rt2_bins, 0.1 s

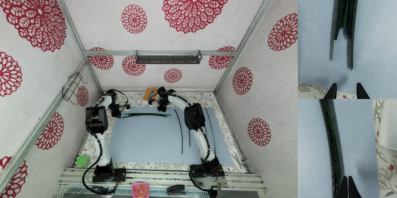R 459 -46 51, 13 27 -95, 97 -21 8, 0. L 429 290 39, 5 -17 -98, -98 -20 -2, 31. Camera -155 46 901, 66 -1 -75, -4 -100 -2

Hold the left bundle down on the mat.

0 128 128 128 128 128 128 255 128 128 128 128 128 129 175
